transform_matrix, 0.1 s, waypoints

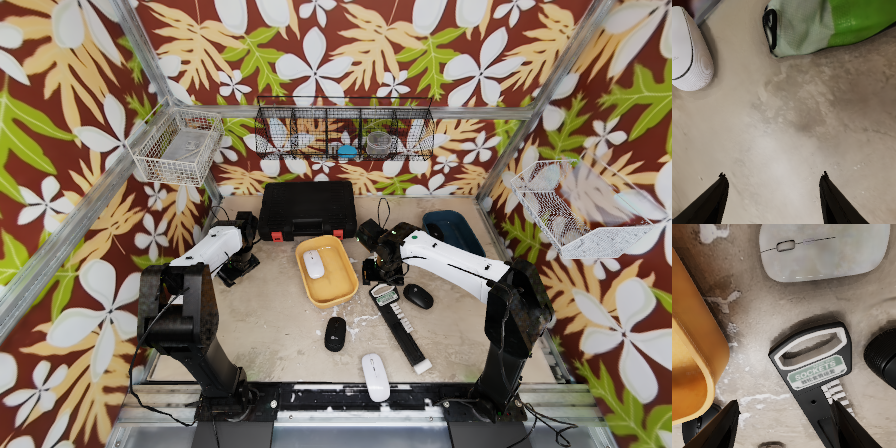R 295 -68 95, 8 2 -100, -2 -100 -2, 67. L 318 371 81, -1 36 -93, 80 -55 -22, 63. Camera -46 63 795, 63 0 -78, 0 -100 0
right matrix: 0.997 -0.020 0.080 0.295 -0.022 -1.000 0.020 -0.068 0.079 -0.021 -0.997 0.095; gripper: 0.067
left matrix: 0.595 0.804 -0.007 0.318 0.750 -0.552 0.364 0.371 0.289 -0.222 -0.931 0.081; gripper: 0.063

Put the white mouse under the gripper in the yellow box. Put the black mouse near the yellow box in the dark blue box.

right matrix: 0.989 -0.079 0.123 0.273 -0.082 -0.996 0.020 -0.047 0.121 -0.029 -0.992 0.108; gripper: 0.066
left matrix: 0.514 0.855 0.067 0.318 0.765 -0.493 0.414 0.399 0.388 -0.162 -0.908 0.089
